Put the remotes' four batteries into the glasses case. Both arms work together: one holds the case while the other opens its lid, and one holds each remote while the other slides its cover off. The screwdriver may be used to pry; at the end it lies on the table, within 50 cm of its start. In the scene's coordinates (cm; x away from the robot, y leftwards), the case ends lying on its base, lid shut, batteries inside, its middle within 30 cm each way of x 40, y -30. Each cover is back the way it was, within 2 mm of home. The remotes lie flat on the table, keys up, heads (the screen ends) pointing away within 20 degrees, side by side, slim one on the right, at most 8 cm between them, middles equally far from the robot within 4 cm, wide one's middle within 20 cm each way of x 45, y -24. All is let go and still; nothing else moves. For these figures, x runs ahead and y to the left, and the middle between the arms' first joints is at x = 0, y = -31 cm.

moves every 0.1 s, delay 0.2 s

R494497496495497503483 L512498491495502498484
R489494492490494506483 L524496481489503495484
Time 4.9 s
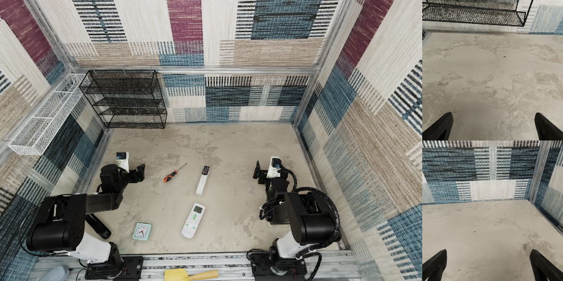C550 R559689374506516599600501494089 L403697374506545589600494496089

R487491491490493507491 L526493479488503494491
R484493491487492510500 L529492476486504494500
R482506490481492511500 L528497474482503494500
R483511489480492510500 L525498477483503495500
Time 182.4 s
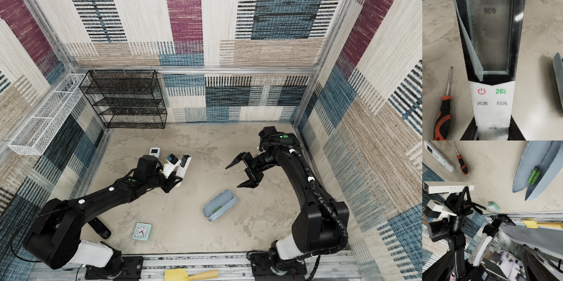C550 R512661339424564492552554434076 L458693356561562549567492426028

L502464515541511492490
R487496507500499499480 L502466513538510494490
R475491514501498498480 L503470511535509495490
R465487522501497498489 L503472509532509496490
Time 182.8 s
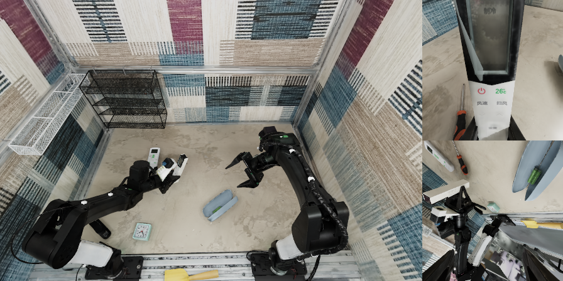C550 R512661339424564492553553434067 L456691359567545559561511422028

R473489521 L503474507527507496490
R474491523501502498500 L502475505526507497490
R472491522500504497500 L501476504526506497490
R465487526501504498500 L499478504527506497490
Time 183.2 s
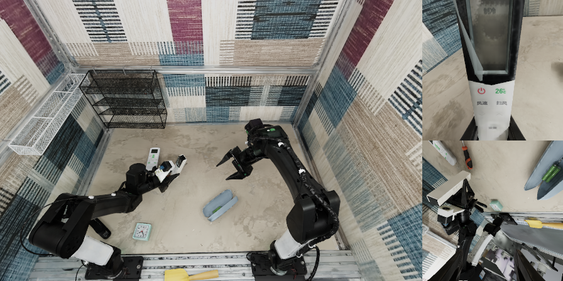C550 R502657343425565488557553437057 L455689362570533563557525422028

R473490523501504499500 L500480502523505498490
R473491524501505499500 L500477501524505498490
R471490525501506499500 L500475501526505498490
R465488526502506499500 L498478501526505499490
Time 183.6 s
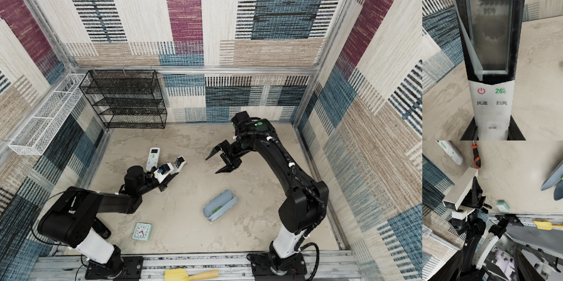C550 R492654348426566488557552437057 L454689364572525565555536425028

R471490522502506500500 L498480500523504499490
R475496517501506500500 L500478498519504498490
R478500514501506500500 L502477496516504498490
R477501513502505500500 L502481495512503498490
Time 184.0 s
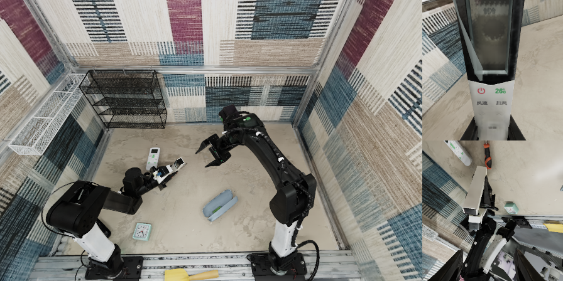C550 R482652353426567490556552435057 L453688365573517566553546429028

R479500513502504501500 L501485495510503498490
R482499513503504501500 L501487495508502498490
R485498513503504501500 L501487497508502498490
R486497512504503501500 L501489499506501498490
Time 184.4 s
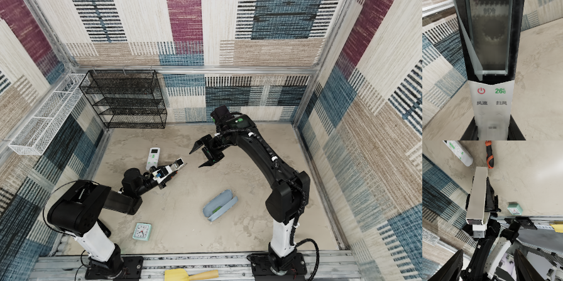C550 R476654354426567490555551434057 L453686365575513565552550431028

R487497512504503501500 L500491500505501499490
R487497512504502502500 L499495500
R487498511503502502500 L499498500
R489497511503502501500
